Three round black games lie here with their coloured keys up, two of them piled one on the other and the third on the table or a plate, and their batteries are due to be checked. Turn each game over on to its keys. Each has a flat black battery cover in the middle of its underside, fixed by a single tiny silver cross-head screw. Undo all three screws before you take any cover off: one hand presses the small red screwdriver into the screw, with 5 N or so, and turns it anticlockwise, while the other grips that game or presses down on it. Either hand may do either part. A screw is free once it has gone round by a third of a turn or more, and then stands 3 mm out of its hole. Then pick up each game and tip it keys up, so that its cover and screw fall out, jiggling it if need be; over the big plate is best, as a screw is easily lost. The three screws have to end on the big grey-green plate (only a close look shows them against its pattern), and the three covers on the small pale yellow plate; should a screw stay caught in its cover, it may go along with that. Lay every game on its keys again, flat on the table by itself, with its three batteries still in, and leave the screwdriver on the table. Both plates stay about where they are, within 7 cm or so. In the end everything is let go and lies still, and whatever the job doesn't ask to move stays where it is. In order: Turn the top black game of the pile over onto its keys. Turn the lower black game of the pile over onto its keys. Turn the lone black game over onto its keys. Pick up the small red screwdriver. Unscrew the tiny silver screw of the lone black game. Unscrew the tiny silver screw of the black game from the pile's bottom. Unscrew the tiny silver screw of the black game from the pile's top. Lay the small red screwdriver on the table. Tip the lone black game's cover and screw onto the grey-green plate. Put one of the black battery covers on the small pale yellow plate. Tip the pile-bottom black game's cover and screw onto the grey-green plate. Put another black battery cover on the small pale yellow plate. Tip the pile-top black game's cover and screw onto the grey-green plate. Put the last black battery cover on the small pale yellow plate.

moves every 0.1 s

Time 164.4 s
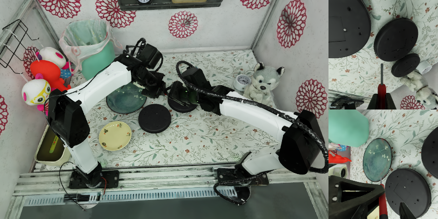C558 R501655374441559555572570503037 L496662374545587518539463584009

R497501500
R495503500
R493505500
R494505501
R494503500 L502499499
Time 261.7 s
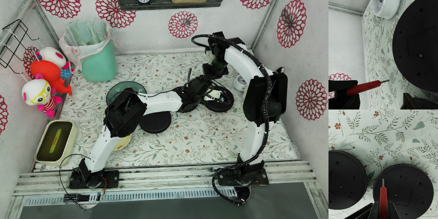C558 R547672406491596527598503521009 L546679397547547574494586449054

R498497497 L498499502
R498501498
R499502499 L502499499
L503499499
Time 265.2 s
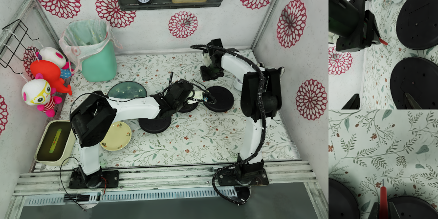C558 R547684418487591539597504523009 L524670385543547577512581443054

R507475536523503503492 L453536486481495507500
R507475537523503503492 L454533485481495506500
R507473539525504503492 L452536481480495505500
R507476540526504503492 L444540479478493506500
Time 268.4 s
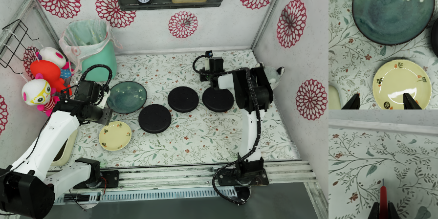C558 R549696441484556582598499519009 L430674355501590544597510477054

L481529456478486496500
L484528457479488496500
L489527459479490496500
L491527461480491496500
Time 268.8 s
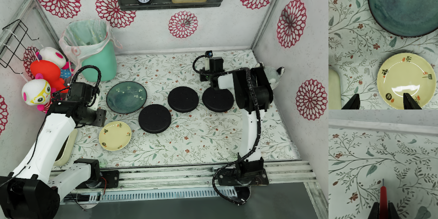C558 R549696441484556582598499519009 L425674352498592540599506492054

L494527462480493496500
L495525463481494496500
L496525464481494496500
L496525464481494495500
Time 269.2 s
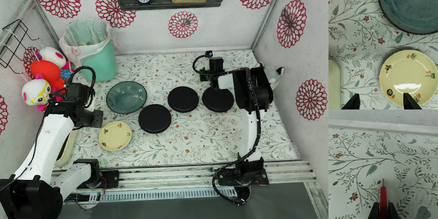C558 R549696441484556582598499519009 L422675350496593537600504500054

L497525465482495495500
L500524466483497496500
L503523468483499496500
L504524469483500497500
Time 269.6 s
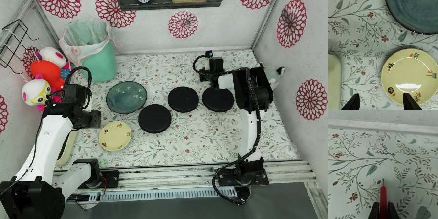C558 R549696441484556582598499519009 L421675348496593536600503504054

L504524470483501497500
L504524471484501497500
L504524471484501497500
L504520473485501497500
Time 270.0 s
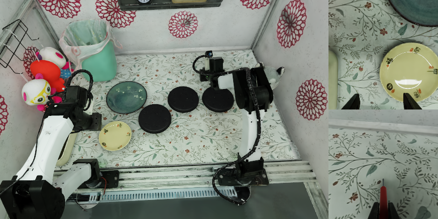C558 R549696441484556582598499519009 L421678345498595531600501504054

L502513479488501498500
L501507486492501499500
L500504491495501500500
L500502495
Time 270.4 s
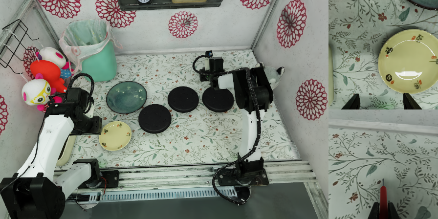C558 R549696441484556581598499519009 L421680341499597523600500504054

L500501498
hold
hold
hold
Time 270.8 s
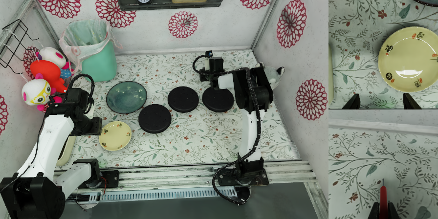C558 R549696441484556581598499519009 L421680341499598522600500504054

hold
R500501500499500500540
R500501500499500500540
R500496502501500501535
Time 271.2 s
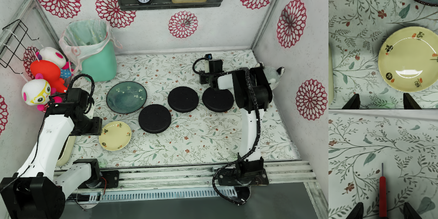C558 R550702438485563577598499519049 L421680341499598522600500504054

R498481508507500501509
R497474511510500502500
R497474511510500502500
R497476510509500502500
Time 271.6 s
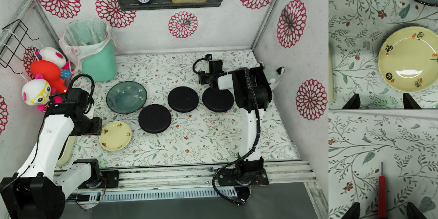C558 R550701439485561578598499519055 L421680341499598522600500504054

R497479508507500501500
R498483505505500501500
R498486504504500501500
R498478502
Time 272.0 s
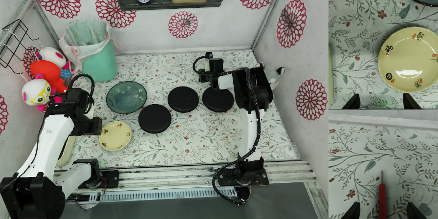C558 R550697441485557581598499519055 L421680341499598522600500504054

R498471501
R495464494501497498500
R493461488500495495500
R487473475499490489500
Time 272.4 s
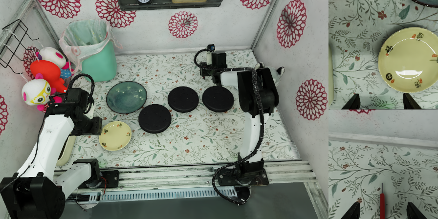C558 R550682440484551584598497520055 L421680341499598522600500504054

R482488465499486484500
R482508466496487485500
R480519463496486483500
R480519462497485481500
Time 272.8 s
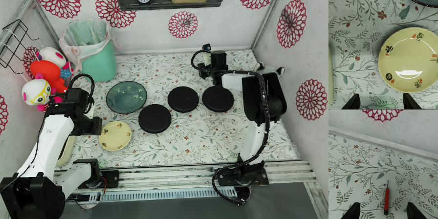C558 R544678431481552583594484532055 L421680341499598522600500504054

R484516468498487485500
R481507469502485484500
R480505467504484483500
R484509471502487486500
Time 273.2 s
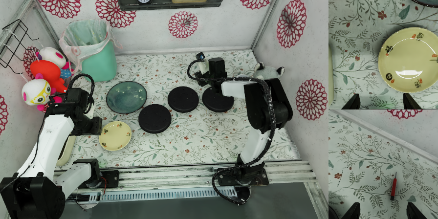C558 R539679420477553582585471543055 L421680341499598522600500504054

R481508469503485485500
R480507468505484483500
R484509472503487486500
R481508470504485485500
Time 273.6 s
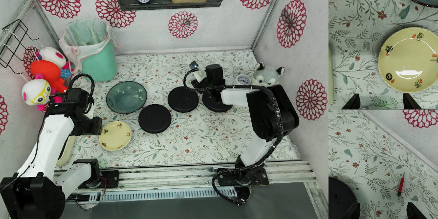C558 R534679410472551581574458553055 L421680341499598522600500504054

R481508469506484484500
R485511473503487486500
R483510470504485485500
R482508468506484484500
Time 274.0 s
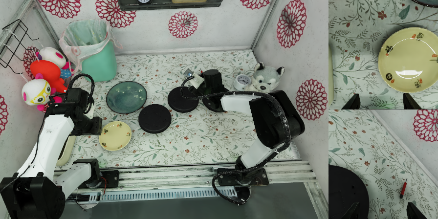C558 R529679402466550580561446559055 L421680341499598522600500504054

R479511459507481482500
R476510458508479481500
R477509460509479481500
R478510460510479481500
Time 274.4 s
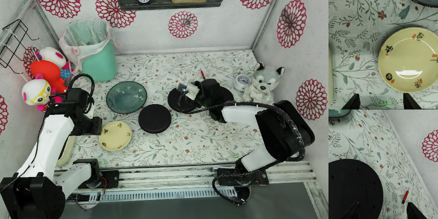C558 R522679388458548577539432563055 L421680341499598522600500504054

R478512459510479481500
R478512460510478481500
R479512461511479481500
R479512461511479482500
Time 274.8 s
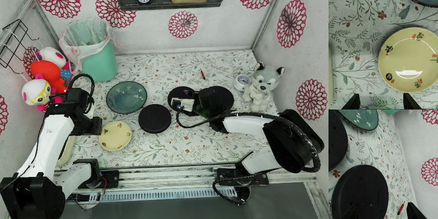C558 R515680376448545573514421559055 L421680341499598522600500504054

R480514460511478482500
R481515461512479482500
R481517462512479483500
R481519461513479484500
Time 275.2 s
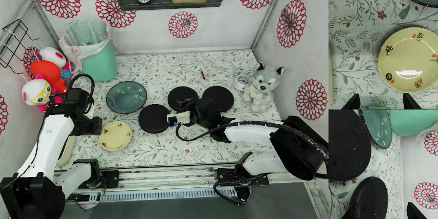C558 R509681364439544566490413548055 L421680341499598522600500504054

R482522463513479484500
R484524465514480485500
R489519476511485488500
R492523482509488490500
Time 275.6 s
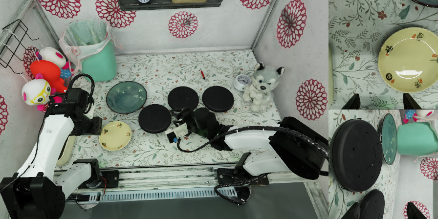C558 R505685355432542560474410534055 L421680341499598522600500504054

R493526485506491491500
R494531484505491492500
R496526487503493493500
R499522492502496495500
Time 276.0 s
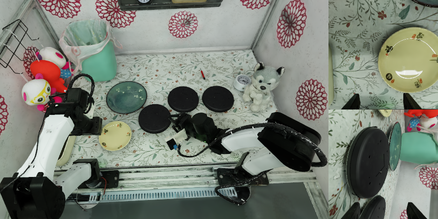C558 R504690351430542557467409526055 L421680341499598522600500504054

R499519494501497496500
R500522494500498496500
R502524494499498495500
R502521495499498495500
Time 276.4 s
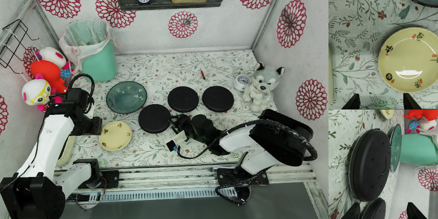C558 R503692351429541557467409524055 L421680341499598522600500504054

R502520495499498496500
R502522495498499496500
R503523495498499495500
R503520495498499495500
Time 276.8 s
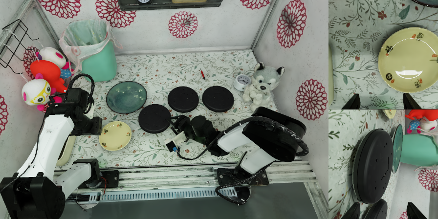C558 R503694351428540557467408523055 L421680341499598522600500504054

R503516495498499496500
R503516494498499495500
R504518494497499495500
R505519494497499494500
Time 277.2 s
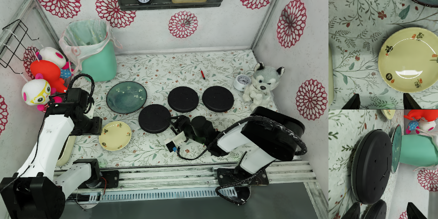C558 R503695351428540557467408523055 L421680341499598522600500504054

R504516495497499495500
R502510496498499497500
R501506498
R501505498
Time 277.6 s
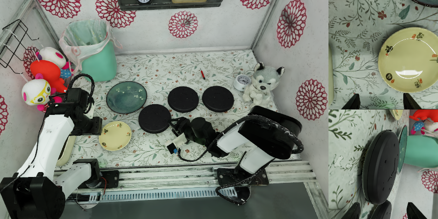C558 R504697350429543556464410524055 L421680341499598522600500504054

R501503499
R501502499
hold
hold
hold
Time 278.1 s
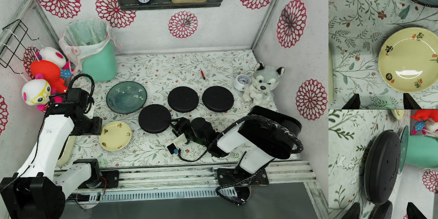C558 R504698350429544556464410524055 L421680341499598522600500504054

hold
hold
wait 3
R499501501
R497503502
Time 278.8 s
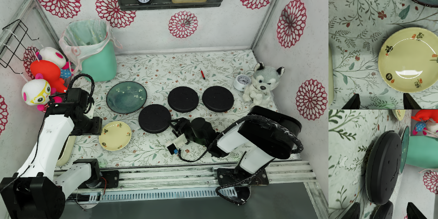C558 R504699350430545555463410525055 L421680341499598522600500504054

R495506503501500501500
R492507504
R489504506504500504500
R487500507505500506500
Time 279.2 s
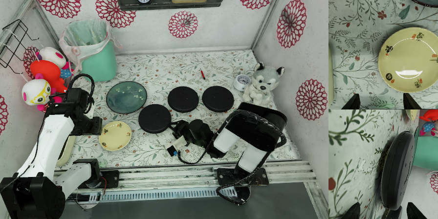C558 R504704350430547554461412526055 L421680341499598522600500504054

R484497509506501507500
R485500510504501505500
R485501511503501503500
R486502511
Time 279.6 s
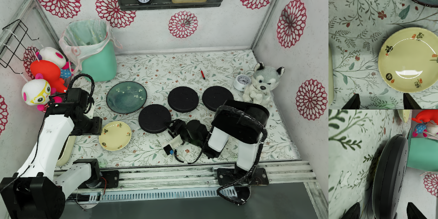C558 R499704352428541556466409522055 L421680341499598522600500504054

R488502510501502501500
R490503509
R491503508
R492503508
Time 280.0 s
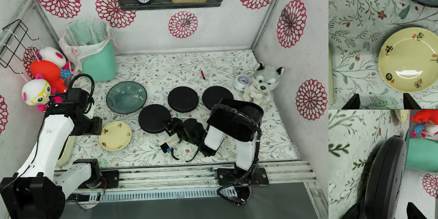C558 R496704355427539556467408521055 L421680341499598522600500504054

R492503507
R492504508500501500500
R493504507
R496504505
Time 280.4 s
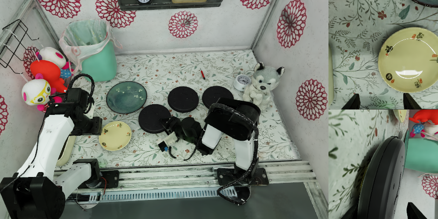C558 R493704356427539556467408521055 L421680341499598522600500504054

R499504503
R500504503
R500504503
R499504503
R500504503
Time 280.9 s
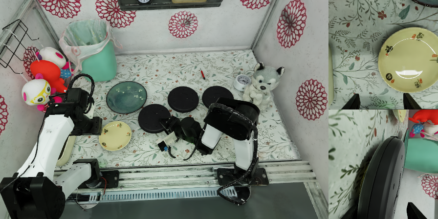C558 R493704357427538556468408521055 L421680341499598522600500504054

R500504502
R501504500
R502504500
R502504500
R502504500
R501503500
R502503500
R502503500
R502503500
R501503500
R501503500
R501503499
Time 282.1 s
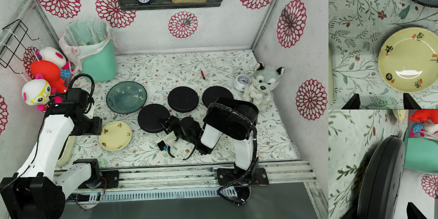C558 R493704357427538557468408521055 L421680341499598522600500504054

R501503499
R501503499
R501501500499500499460
R500499500499500499460
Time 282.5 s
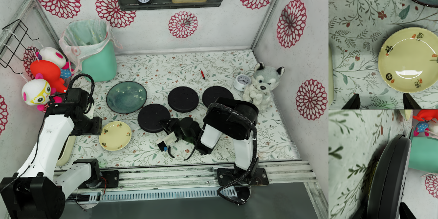C558 R493706357428541557466409523037 L421680341499598522600500504054

R497491501501500502464
R496488502501500502466
R496487502501499502466
R495485502501499502466
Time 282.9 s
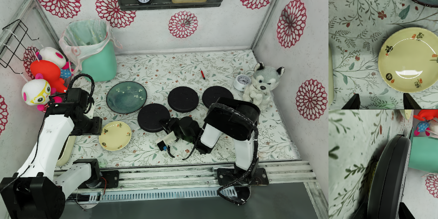C558 R493706357429542557465409523035 L421680341499598522600500504054

R496486501502499503490
R496486501502499503490
R496487501502499504490
R496487501502499504490
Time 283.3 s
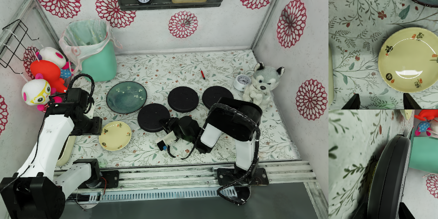C558 R493706357429543556464410524035 L421680341499598522600500504054

R496487501503499504490
R496487501503499504490
R496487501502499504490
R496487501502499504490
R496488501502499504490
